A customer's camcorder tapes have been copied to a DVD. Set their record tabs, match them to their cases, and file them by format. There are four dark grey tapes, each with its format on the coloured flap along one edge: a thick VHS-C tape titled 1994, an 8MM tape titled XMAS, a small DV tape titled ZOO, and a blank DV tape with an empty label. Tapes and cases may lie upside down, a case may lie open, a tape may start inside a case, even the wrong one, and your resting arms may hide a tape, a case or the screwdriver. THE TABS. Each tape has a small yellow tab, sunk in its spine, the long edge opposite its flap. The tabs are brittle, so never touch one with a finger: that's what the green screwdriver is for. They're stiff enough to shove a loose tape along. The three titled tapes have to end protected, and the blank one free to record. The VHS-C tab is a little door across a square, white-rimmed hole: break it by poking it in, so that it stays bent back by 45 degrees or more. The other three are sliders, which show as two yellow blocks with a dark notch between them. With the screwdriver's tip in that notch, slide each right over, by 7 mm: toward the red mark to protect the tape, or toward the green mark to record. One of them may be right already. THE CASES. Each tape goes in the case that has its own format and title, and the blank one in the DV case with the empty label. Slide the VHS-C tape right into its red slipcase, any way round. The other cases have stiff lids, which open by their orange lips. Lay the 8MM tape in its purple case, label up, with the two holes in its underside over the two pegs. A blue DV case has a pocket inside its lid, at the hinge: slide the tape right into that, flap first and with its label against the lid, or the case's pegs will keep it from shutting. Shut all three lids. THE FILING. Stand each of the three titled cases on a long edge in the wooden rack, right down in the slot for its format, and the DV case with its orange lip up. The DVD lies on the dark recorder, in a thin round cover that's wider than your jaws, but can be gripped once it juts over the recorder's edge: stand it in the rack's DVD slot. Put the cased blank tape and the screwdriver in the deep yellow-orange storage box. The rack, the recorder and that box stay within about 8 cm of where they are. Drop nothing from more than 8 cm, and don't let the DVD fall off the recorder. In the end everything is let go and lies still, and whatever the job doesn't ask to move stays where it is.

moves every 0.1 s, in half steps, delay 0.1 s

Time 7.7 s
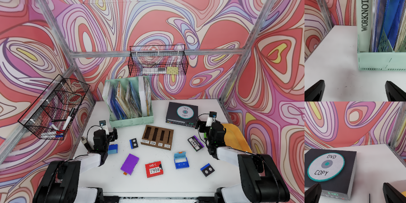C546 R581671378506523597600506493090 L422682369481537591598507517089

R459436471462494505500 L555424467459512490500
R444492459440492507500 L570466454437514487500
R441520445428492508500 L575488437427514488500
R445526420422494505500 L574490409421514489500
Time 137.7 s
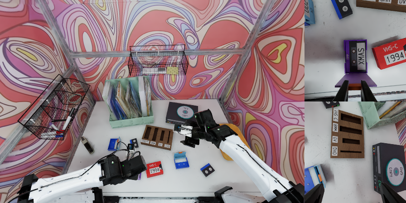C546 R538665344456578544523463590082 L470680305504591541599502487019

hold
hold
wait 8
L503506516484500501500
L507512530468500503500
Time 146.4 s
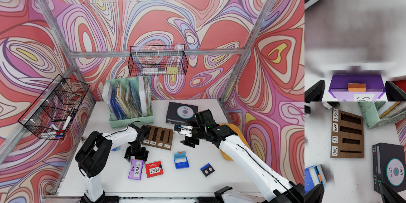C546 R538665344456578544523463590082 L472709323496596473599500486088

L502502502
hold
hold
hold
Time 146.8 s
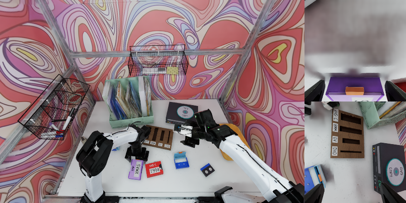C546 R538665344456578544523463590082 L473709323496596473599500486088

L500500500500500500460
L500500500500500500460
L500500500500500500460
L500500500500500500460
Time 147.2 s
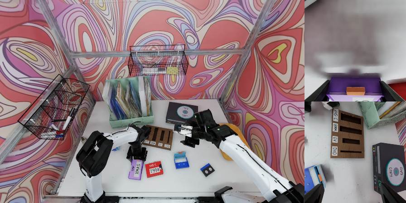C546 R538665344456578544523463590082 L473709323496596473599501486069

L500500500500500500460
hold
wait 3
R479484508493510513466 L500482500
R455466514486522523466 L500466500
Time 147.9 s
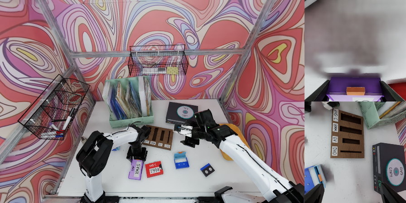C546 R538665344456578544523463590074 L473709323496596473599501486069

R424440525474538542483 L501440508505500494490
R398420529465548557500 L499416516509502487490
R388412526454556568500 L503384530524506472490
R381412520446558573500 L504362542535508461490
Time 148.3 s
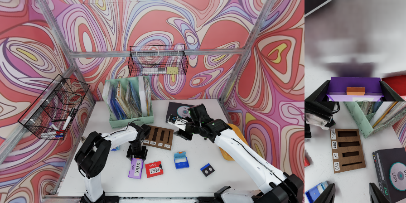C546 R527657348449574543542478588049 L473705324498597475599498486069

R380414510440558573500 L520356565543494444490
R380414506436556572500 L540360585546480434490
R398426503441548561500 L557370603542466424490
R414438501448540553500 L571370618537458418490
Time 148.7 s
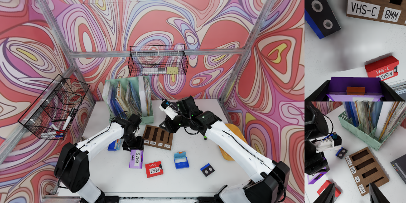C546 R509644349437567539565518574049 L475686333523597495597477491069

R448462501465528535500 L571356620535456415490
R470476501480516524500 L567336623536458411490
R484482503491510515500 L554314612538464410490
R486484505497504510500 L545296602540470410490
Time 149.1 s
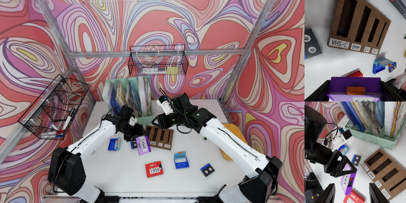C546 R502640349432563537569540560049 L481674349552584514584446510069

R488486505501502508500 L533304583539480420490
R488486505503500506500 L528316564538488430490
R490486505 L522354540532496451490
R492490505 L518384525529502465490
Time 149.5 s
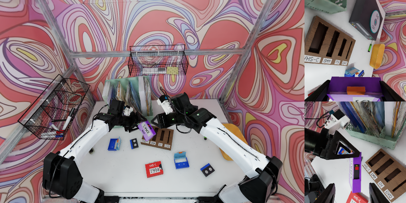C546 R501639349431562537569543558049 L484657360573562531560422516069

R494494503 L513404515526504478490
L509414513527504482490
L507418513527502484490
L507420513527502486490
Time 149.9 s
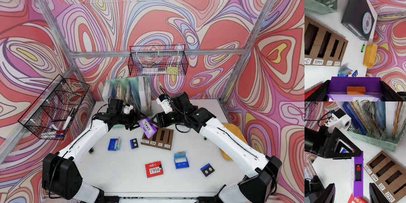C546 R500638350430561537569543559049 L485655361575558531557419515069

L505426512525502488490
L503444510521502490490
L503472506512502495490
L500498504
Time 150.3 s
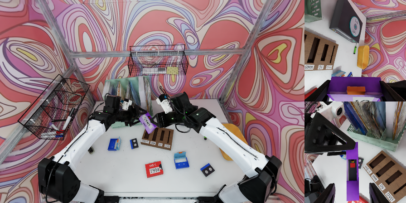C546 R500638350430561537569543559049 L486645362579550536552415505069

L500510502
L500512502
L500512502
L500512502
L500510502
L500510502
L500510502
L500510502
L500506500
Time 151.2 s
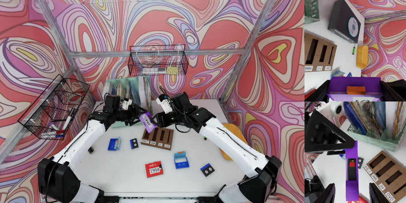C546 R500638350430561537569543559049 L486644362579549536551414505069

hold
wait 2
R491512509499498506500
R479522518497496512500
R466532521497496510500
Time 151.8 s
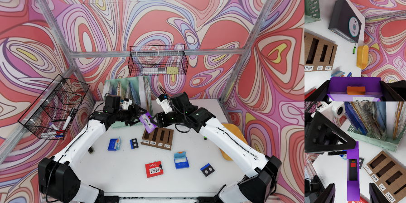C546 R499638350429560537568544560049 L486645362579550536551414505069

R458544522495496506500
R462540519
R465532513
R479518508
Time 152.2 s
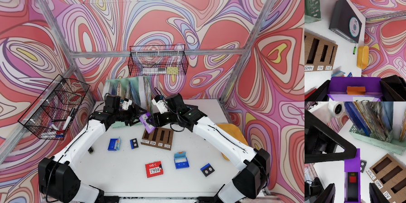C546 R494643353427559534565546560049 L486645362579550536552415506069

R490508505
R498506504
R500508502
R500508502
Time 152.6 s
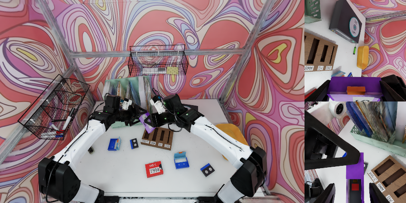C546 R492644354426558534564547561049 L486645363579550536552415506069

R500510502
R502510500
R502510500
R502506500
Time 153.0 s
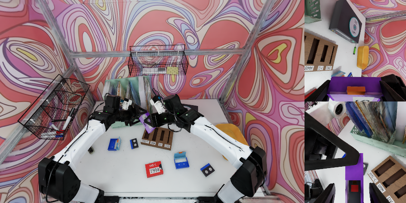C546 R491645354426558534565547560049 L486645363579550536552415506069

hold
hold
hold
R502500500502500500460
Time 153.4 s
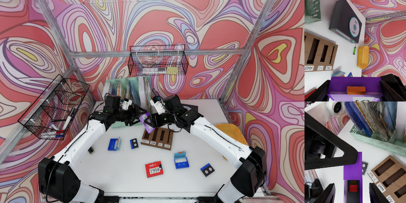C546 R491645354426558534565547560049 L486645363579550536552415506069

R502500500502500500460
R502498500500500500472
R500494498500500502479
R500494498500500502479
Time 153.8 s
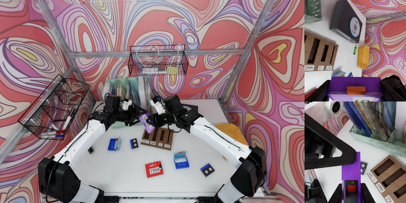C546 R492646354426558535565547560022 L486645362578551536552415506069

R500494498500500502479
R500494498
R500494498
R500496498
R500494498
R500496498
R500496498
R500496498
R500496498
R500496498
R500496498
R500496498
R500496498
R500496498
R500496498
R500496498
R500496498
R500496498
R500496498
R500496498
R500496500
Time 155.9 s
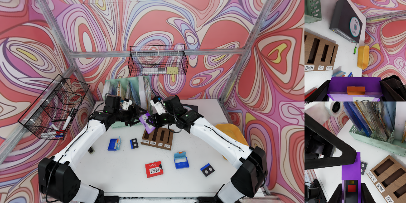C546 R492646354426558535565547560022 L486645362578551536552415506069

R498496500
R500496500
R500496500
R500496500
R500496500
R498496500 L500498500502500500520
R498496500 L500498500502500500520
L500498500500500500518
R502500504506500495490 L494512499494496505500
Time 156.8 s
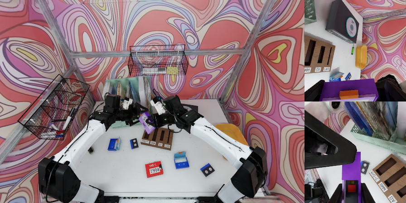C546 R491645353425557533564550558022 L487643363580547536550413502088

R503500506508498495490 L492516497492496505500
R503502506508498495490 L492516497494496505500
R503502506506498495490 L492516497494496505500
R503502506506500495490 L492516497494496505500
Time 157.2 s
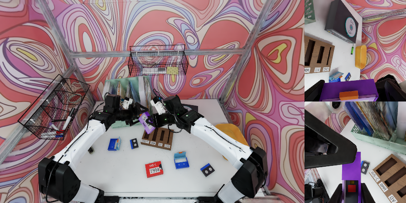C546 R491645353425557533564550559022 L487643363581547536550413502088

R501500506 L481508492494496505500
R501500506 L471500486494496505500
R502524518494514495490 L456486480
R502548528483526489490 L447474472
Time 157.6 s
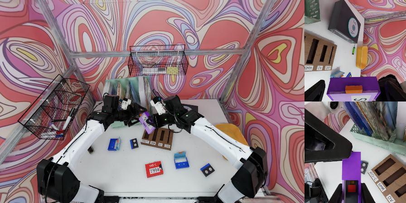C546 R492645354426558534565548560022 L484644362579549537551414506088

R508590543470544483490 L443490473501496510500
R513628553458560478490 L443510473499492516500
R523658554453574472490 L440552475496482528500
R535664551455582470490 L428588482493470539500
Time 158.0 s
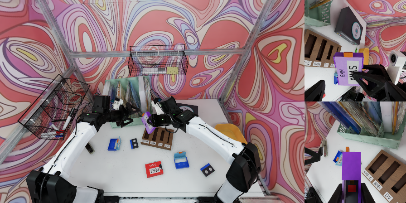C546 R493656359438567540578548541022 L474640359575552542554416508088

R544654544463586469490 L416616481488462549500
R552642542471588470490 L404620484489458553500
R553618534482580473490 L411600488492462549500
R550600526488570475490 L419582489496468545500
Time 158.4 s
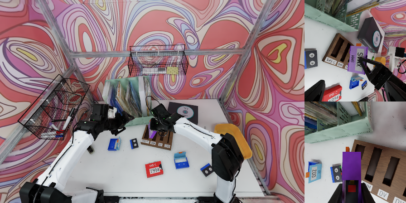C546 R498679365465583544592539501022 L464654355554567550567429522088

R540566517492550483490 L445554495497480530500
R527540510495532488490 L466536497498488520500
R518524504497520492490 L482524500499496512500
R514518503499514492490 L488522497497498508500
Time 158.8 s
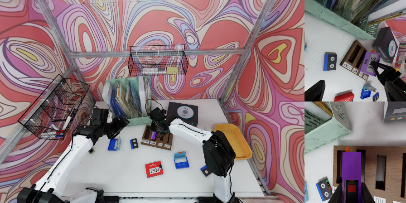C546 R502686368480586547592533480022 L456660354539574555572438531088

R512522499497510492490 L492520497497500506500
R512524499497508492490 L494518497497500506500
R510524497495506492490 L496516496
R508520495495504494490 L498512498
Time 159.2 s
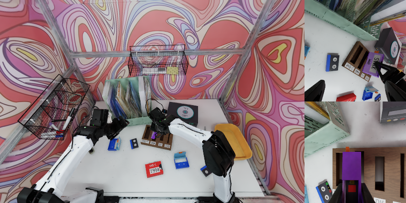C546 R503687368482586548592532477022 L455661354538574555573440531088

R504512496 L500508498
L502506498
L502504498
L502504500
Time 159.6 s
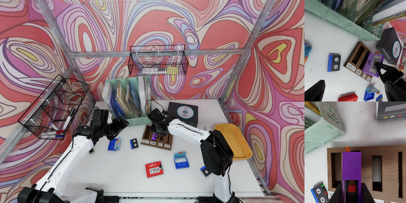C546 R503689368485587546592529475022 L455662354537575555574441531088

hold
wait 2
R498504500
R498510500
R496516500
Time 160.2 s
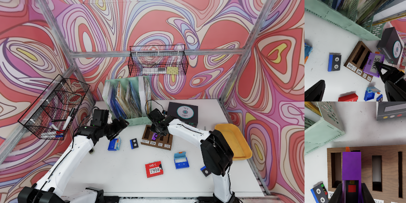C546 R503689368485587546592529475022 L455662354537576554574441532088

R494520501
R494522501
R496524498
R498526498
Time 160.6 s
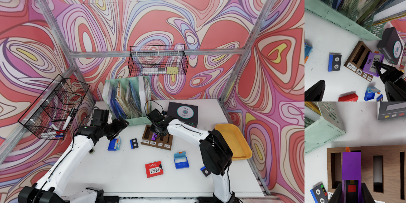C546 R503691368485587546592529475022 L455662354537576554574441532088

R500524498
R502524496
R504522496
R504520496
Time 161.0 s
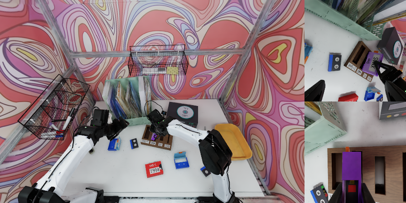C546 R502691368484587547592530475022 L455662354537576554574441532088

R504520496
R504520496
R504518496
R502510498
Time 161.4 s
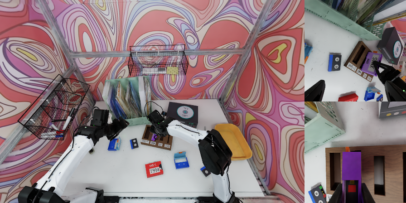C546 R503693368485587547592530475022 L455662354537576554574441532088

hold
hold
hold
hold
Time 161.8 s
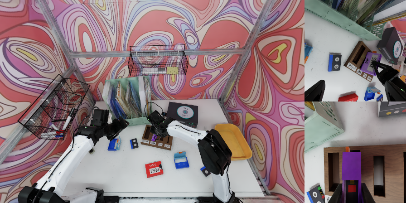C546 R503694368485587547592530475022 L455662354537576554574441532088

R504502504
R507502509
R507502511
R507504515
R505504516
R509504515
R511504513
R513504509
R514502505
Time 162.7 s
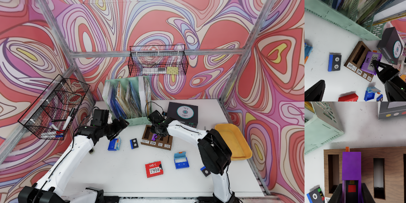C546 R503694369485587547592530475022 L455662354537576554574441532088

R512502503
R510502501
R510502501
R510502501
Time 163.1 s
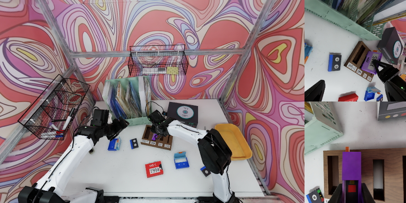C546 R503694370485587548592530475022 L455662354537576554574441532088

R510502501
R510502501
R510502499
R506500497
R504498498
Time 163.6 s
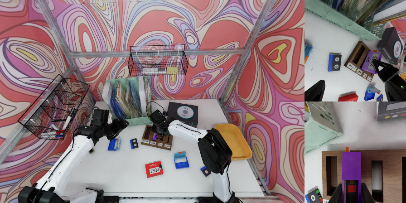C546 R504694370484587547592530475022 L455662354537576554574441532088

R504496498
R504496498
R504496498
R504496498
R504496498
R504496498
R504498498
R504498498
R504498498
R504496498
R504498498
R504498498
R502496500
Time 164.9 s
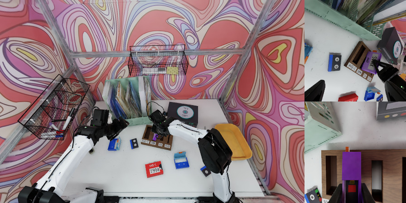C546 R504695370484587546592530476022 L455662354537576554574441532088

hold
hold
R500496502
R500498504
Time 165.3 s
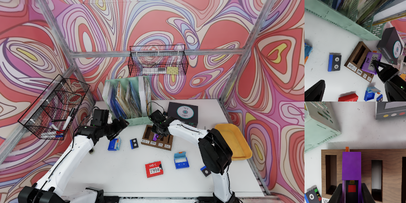C546 R505695369484588546592529475022 L455662354537576554574441532088

R498500500504502500490
R496504498506502497490
R498508498508502497490
R498510498508502497490
R500510500508502497490
R500508502506502495490
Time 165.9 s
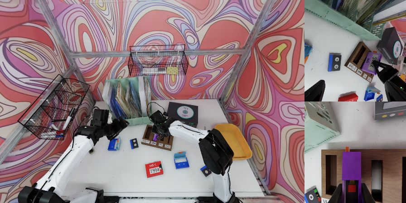C546 R505695369484587547592530475022 L455662354537576554574441532088

R500508502504502496490
R498508502504502496490
R498508502504502496490
R500508502
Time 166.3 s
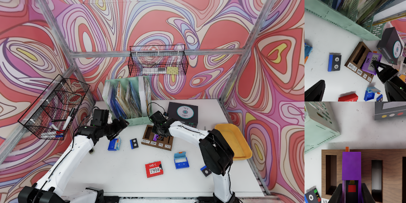C546 R505695369485586548592530475022 L455662354537576554574441532088

R498508502
R498506502
R498506502
R498506502
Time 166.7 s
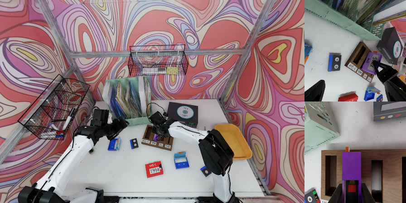C546 R506695369486586549592529475022 L455662354537576554574441532088

R498506502
R498506502
R498506502
R498506502
R498506500
R498504500
R498504498
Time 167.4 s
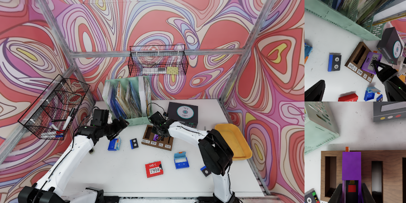C546 R506695369487586550592529475022 L455662354537576554574441532088

R498504498
R498504498
R498504500
R498504500
R498502498
R496504498
R498502498
R498502500
R494506501497500488490
R490508501496500476490
R488512501495502466490
R490514497493502462490
R495514490493500466490
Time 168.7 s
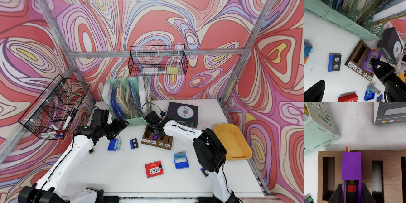C546 R503696371496587550595518475022 L455662354537576554574441532088

R499510488494502474490
R501506486496502478490
R501504486496502480490
R503506486499502484490
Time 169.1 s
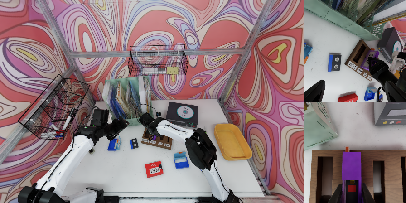C546 R502698371508587549597506475022 L455662354537576554574441532088

R505508484503502488490
R507506485501502492490
R507506485
R507506487
